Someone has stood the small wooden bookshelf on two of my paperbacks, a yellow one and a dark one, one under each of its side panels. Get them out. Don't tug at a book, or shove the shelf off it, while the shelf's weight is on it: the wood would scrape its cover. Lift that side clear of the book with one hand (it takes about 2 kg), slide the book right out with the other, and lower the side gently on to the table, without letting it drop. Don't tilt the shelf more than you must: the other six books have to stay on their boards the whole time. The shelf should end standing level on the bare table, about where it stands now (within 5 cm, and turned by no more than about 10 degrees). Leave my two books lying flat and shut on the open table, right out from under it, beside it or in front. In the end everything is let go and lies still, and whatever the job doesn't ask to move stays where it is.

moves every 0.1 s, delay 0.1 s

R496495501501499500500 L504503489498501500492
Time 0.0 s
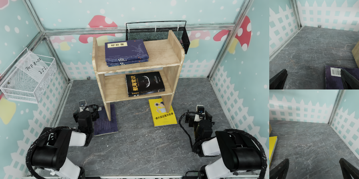C549 R593693372522517596597484481093 L424697382470530590595507530092

R492490501502498501500 L508505478497503499492
R487483502504497501490 L516507467495506499478
R483475502506496502490 L522506464495508499482
R483472503506496502494 L526507464494509499490
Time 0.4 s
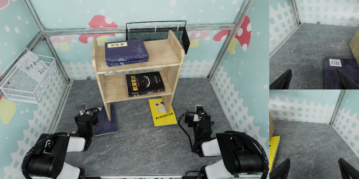C549 R591691371519517597597484483086 L427698374473533590596508526071

R489478503505498502500 L518509473495506499500
R489478504505498503494 L521510476494508500481
R487478503504498503494 L526512476493509500481
R484472503505497503500 L533510472493512500490
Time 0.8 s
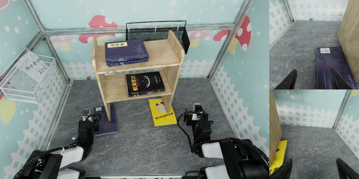C549 R586686372515514598598486487079 L434698366483536592598508516053

R483467502507496504493 L537508475494514501483
R484468502506496504493 L536510478493513502483
R485473501504497504500 L534513482493512502491
R484472501504497503493 L534512487494511502484
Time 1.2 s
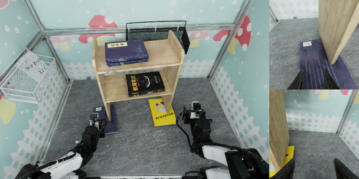C549 R581679372509509599599488492071 L448699358500539592600508496031

R483472500504497504493 L534507491496511502484
R484472500504497504500 L536504495497511502491
R485472499504497504494 L538499501499511501490
R486471499504497504494 L542494507501511500490
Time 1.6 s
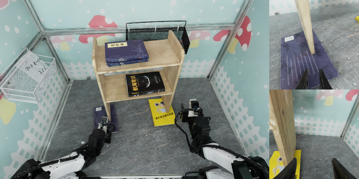C549 R575673371504506600599490497063 L460703353514546588597510479012

R485470499504497504500 L546491509503512498500
R490475500503498503500 L536487509504509497500
R490475500503498503500 L538485512505509496496
R489475499502498504500 L541485514506510496500
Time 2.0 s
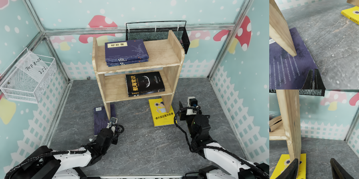C549 R570667371499504600600491501059 L471706353523549584594512468001

R485471499503497504500 L550488515505512496500
R489473499503498504500 L540487512505510496500
R490473499503498504500 L541486514506509495500
R490473499502498504500 L543487515506509496500
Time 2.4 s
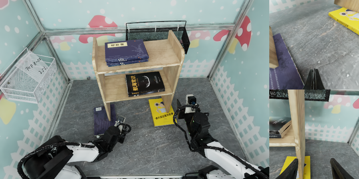C549 R566662371495504600600493505059 L482706355531549581590511459000

R486469499503497504500 L550491517505511497500
R490471499503498504500 L540489514505509496500
R490472499503499504500 L540490514505508496500
R490472499502499504500 L542493514505508496500
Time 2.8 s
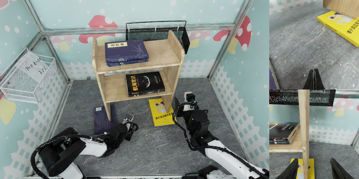C549 R562657371492503600599494509059 L494707359539548579587510451000

R488469499502498504500 L548496516504508497500
R491471499502499504500 L539494514504507497500
R493474499502499504500 L533492513505505496500
R494477499502499504500 L529493511505504497500
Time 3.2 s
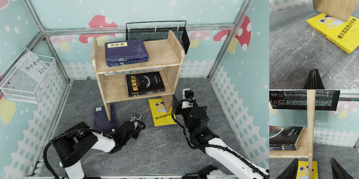C549 R558652371489503599599496511059 L505709362544548576583510445000

R495477499502499504500 L528496511504503497500
R495477499502500504500 L526495509504503497500
R495479499502500503500 L522494509504502497500
R496481499502500503500 L519493508504502497500
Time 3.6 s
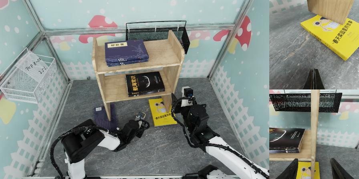C549 R557649372487504599599497513059 L511710364546547575582510443000

R497482499502500503500 L518493507503502497500
R498483500502500503500 L516493507503502497500
R497482500502500503500 L517494507503502497500
R497482500502500503500 L517495506503502498500
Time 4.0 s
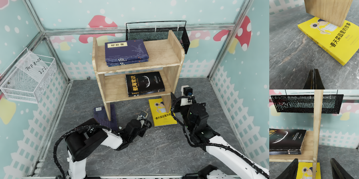C549 R556647372487504599599497513059 L514711365547547575581510442000

R497483500502500503500 L514495505503502498500
R498485500502500503500 L511494504503502498500
R499487500502501503500 L509493503503501498500
R499488500502501503500 L508493503503501498500
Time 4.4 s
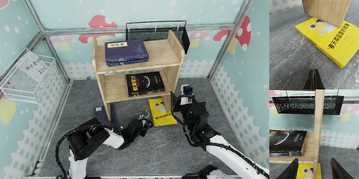C549 R555646372486504599599497514059 L516711366548547574581509442000

R499487500502501503500 L508493503503501498500
R500487500503501503500 L508493504503501498500
R500488500503500503500 L507494503503501498500
R500493500 L505495502
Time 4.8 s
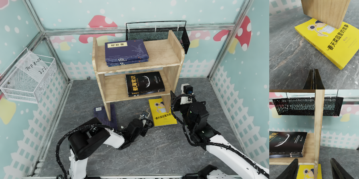C549 R555645372487504599599498514059 L517711366549545574580510441000

R500495500 L502497501
R500495500 L501498501
R500495500
R500495500
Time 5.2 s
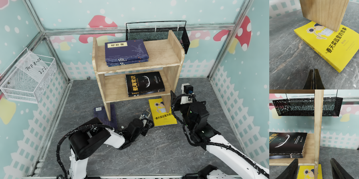C549 R555644372487503599599499513059 L519709367550543575580510441000

R500496500
R500497500
hold
hold
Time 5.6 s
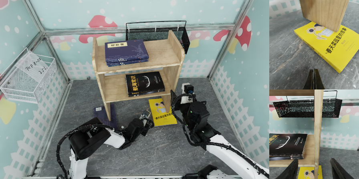C549 R555643372487502599599500513059 L519709367550543575580510441000

hold
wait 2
R500489509505500499500 L499501507
R499477518511499498500 L499502514
R497468528514499498500 L499503521
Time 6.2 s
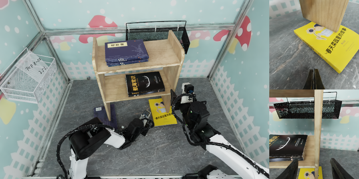C549 R555642373487500599599500513059 L519709367550543575580509441000

R497464532515499499500 L498504525
R496465527514498500500 L497504522
R496465527514498500492 L499504520
R497467526513498500492 L499505518
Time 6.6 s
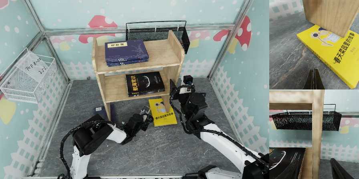C549 R554633383487488598599499513057 L519710375550542576581509442000

R497473523511499499495 L498506515
R497482521506499499490 L497507516498501502500
R496489519501499498490 L497508516497501503500
R497495515499499498495 L497508513497500503500
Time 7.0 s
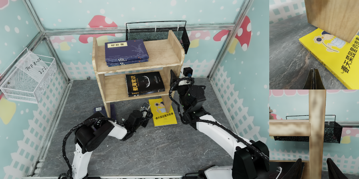C549 R554625391487479597599499513044 L520709381551541576580509441000

R498500512498499497481 L497508511497500502500
R499507510496499497481 L497509509497501502500
R499509510496499497490 L497510508497501502500
R499510507496500497476 L496508508498500503500
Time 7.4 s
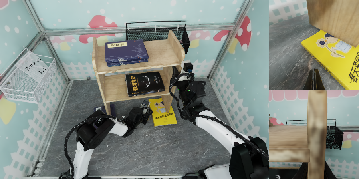C549 R553621394486476596599499514023 L520710385551541576580509441000

R499511505496500497476 L496507508498500503500
R498512504496499497487 L497507507498500502500
R498509502497499497487 L496507508498500502500
R499507501498499497487 L496508508497500502500
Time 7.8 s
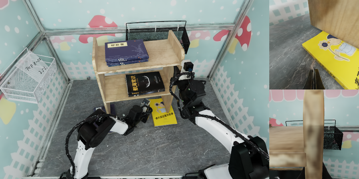C549 R554621394487476596599500514014 L520710388551541576580509441000

R499507501498499497490 L496507506497500502500
R499507501498499497490 L497506503497500502500
R499507501498499497490 L497506500498500502500
R498507501498499497490 L497507499498500502500
